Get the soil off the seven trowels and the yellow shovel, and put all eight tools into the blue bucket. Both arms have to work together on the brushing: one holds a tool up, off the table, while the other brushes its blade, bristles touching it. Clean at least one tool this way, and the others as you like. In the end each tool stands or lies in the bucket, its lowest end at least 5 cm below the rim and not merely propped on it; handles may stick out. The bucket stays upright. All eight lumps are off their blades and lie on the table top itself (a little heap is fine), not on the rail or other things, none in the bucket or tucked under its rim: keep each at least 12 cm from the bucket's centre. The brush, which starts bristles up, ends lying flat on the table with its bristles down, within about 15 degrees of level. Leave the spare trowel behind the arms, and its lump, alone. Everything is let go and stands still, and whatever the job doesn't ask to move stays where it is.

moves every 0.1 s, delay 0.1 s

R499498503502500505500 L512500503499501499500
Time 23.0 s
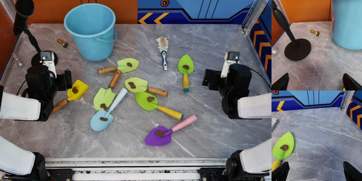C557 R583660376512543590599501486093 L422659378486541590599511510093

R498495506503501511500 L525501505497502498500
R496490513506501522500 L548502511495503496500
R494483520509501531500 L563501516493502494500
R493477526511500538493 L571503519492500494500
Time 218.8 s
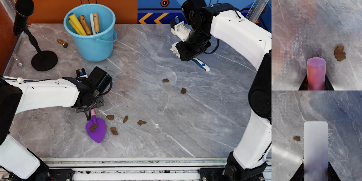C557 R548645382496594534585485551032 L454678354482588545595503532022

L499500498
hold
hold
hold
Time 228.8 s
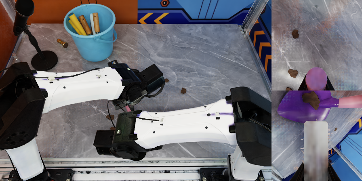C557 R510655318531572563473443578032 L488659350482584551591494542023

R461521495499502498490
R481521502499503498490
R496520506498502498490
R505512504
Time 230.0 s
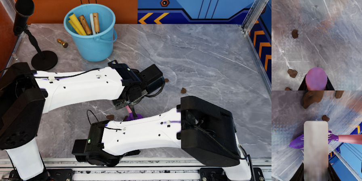C557 R501665318532571563473443578032 L489659350483584552590492543023

R522499508 L497500497
R527495509 L495501496498501503490
R531493509 L493501495497502505490
R535491508500501497490 L491502493496502506490
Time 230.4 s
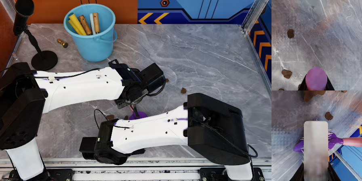C557 R505666320529573562475443578032 L491659352486583553589487543023

R539490509500502495490 L489502493496502506490
R543489509500502493490 L489502493496502507490
R546489510500503491490 L489502493496502507490
R549491511500503489490 L488503492495502507490
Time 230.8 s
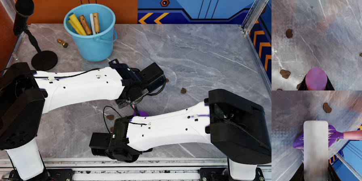C557 R511664321526574562478442578032 L491659351486584553589488543023

R545493510500502490490 L491502494497502505490
R541491507500500493490 L498501498
R541489506500499494490
R547479502500499494490
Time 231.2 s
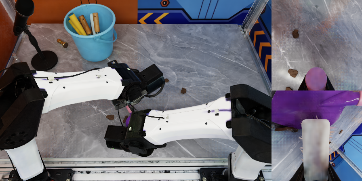C557 R523662323530573561477444579032 L488659349481584550591495542023

R549470498501499495490 L502500501
R540464494501498498490 L511497507504498493490
R536463493 L515496510505497491490
R525476495501499497490 L516496510505497491490
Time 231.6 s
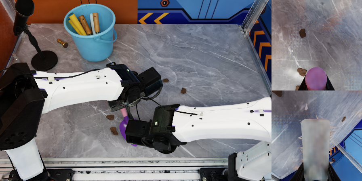C557 R536653322531573561476444579032 L484660347477585547592503540023

R517487497501499496490 L515496509505498492490
R509495499501499496490 L513496508504498493490
R505496500 L510496507503498494490
R503496501 L507497505502498496490
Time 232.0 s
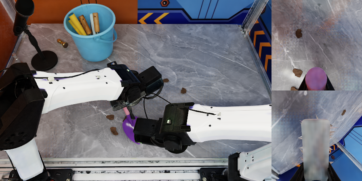C557 R539651321532573561475445580032 L487660349481585550591497541023

R503496501 L505497503
R502496501 L503498502
R501497500
R500498500
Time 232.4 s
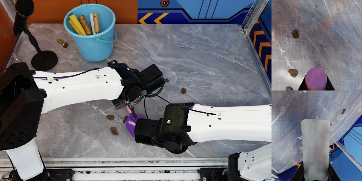C557 R540650322533572561474445579032 L488659350483584551590493542023

L499502499
L499502499
L499502499
L499502499
L499502499
L499502499
L499502499
L499502499
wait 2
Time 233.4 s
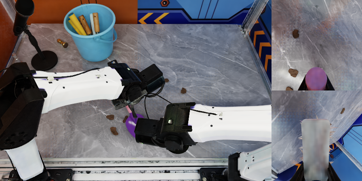C557 R540650322533571562474444579032 L488659350482584551590494542023

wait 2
R503500494495500504490
R506501489491500507490
R510503483483501514490
R513507479475502519490
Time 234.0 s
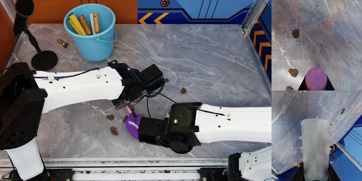C557 R542649320528576559477446581032 L488659350482584550590494542023

R514512492474503524490
R511515505475503527490
R502519520482500530490
R492520530489495533490
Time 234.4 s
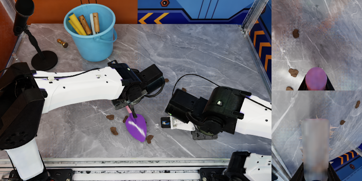C557 R554651321516591538501462592032 L488659350482584550590494542023

R481514523495491526490
R474504516499488519490
R470498509501487513490
R476497506501492510490
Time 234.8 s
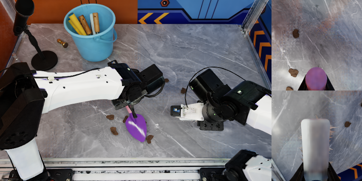C557 R554656326500594533504467594032 L488659350482584550590494542023

R482498505500495508490
R484498504500497507490
R487498503500498506490
R492498503500499504490
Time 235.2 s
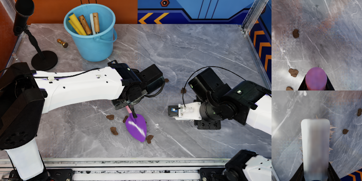C557 R551656327494594533502467594032 L488659350482584550590494542023

R495498502
R497498502
R499498501
R500498501
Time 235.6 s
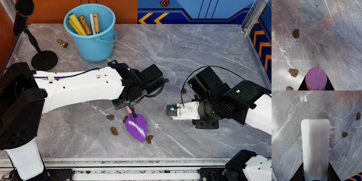C557 R550656327492594533502467595032 L488659350482584550590494542023

R500498501
R500497501
R500498501
hold
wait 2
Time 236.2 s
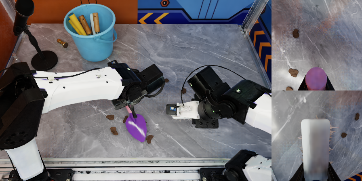C557 R549655327492594533502467594032 L488659350482585550590494542023

R499504500498502503490 L498490504
R497508501495503507490 L496479507500498500490
R492516502489507515490 L490456520505500499490
R488525503485509522490 L484438532509503499490
R484532501482509528490 L476427542515507501490
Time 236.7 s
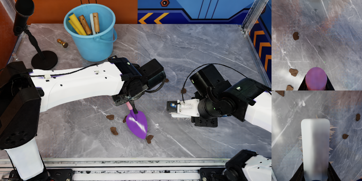C557 R549658329484595528511474596032 L488652354483584551590493542023

R480534499482508532490 L472417547520510503490
R479537498486506529490 L473413550524512506490
R478538499490503525490 L474414552526512508490
R482534498495501518490 L476413553526510510490
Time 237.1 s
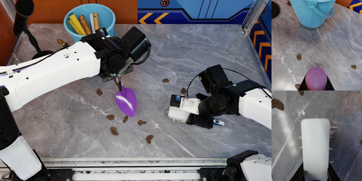C557 R546670329464592514525495597032 L479631367485574565594490533023

R487527500498501513490 L477412552525508511490
R491516502501500509490 L478407551524506511490
R494511502501500506490 L478406550523505511490
R496507499500501504490 L477411551522504512490
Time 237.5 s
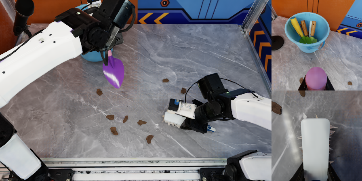C557 R543677330456589514525497597032 L472606383485558580597492524023

R498507496498501503490 L477420553522504514490
R499506493497501503490 L478432555525504514490
R500507492496500503490 L480436557529504514490
R500507491496500502490 L484443553532504512490
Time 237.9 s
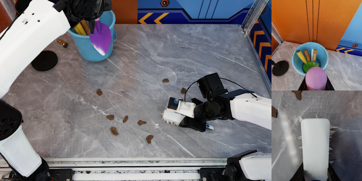C557 R543677331455588516525495597032 L465588399481540590598500520023

R500507490496500502490 L488448550533504510490
R500506492497500502490 L489468546530503509490
R500503495 L489482544528501508490
L487510535519497504490
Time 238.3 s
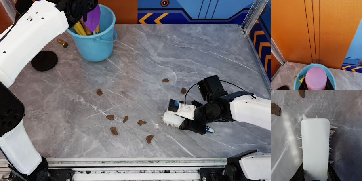C557 R543678329454588513525499597032 L460583413479517596598507520023

L487529527512495499490
L486544518505493495490
L483551514501491493490
L481552512500489492490
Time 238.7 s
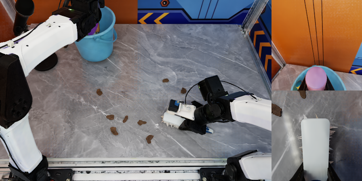C557 R543678329453587513525499597032 L457603420474519595596511524023

L481553511499488491490
L484541509501489491490
L486530506502490492490
L488513504505492493490
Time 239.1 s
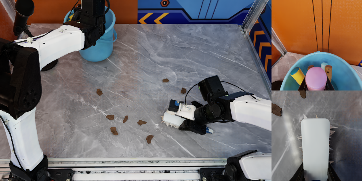C557 R543678329453587513525499597032 L453623423467528590594510532023

L489503504506494494490
L491497503506495496490
L492495503506496496490
L493493503506497497490
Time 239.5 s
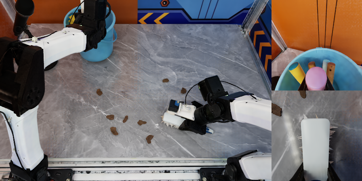C557 R543678329453587513525499597032 L452625423464529589593508535023

L494492503506497497490
L494492503506497497490
L494492503506497497490
L495493502506498498490
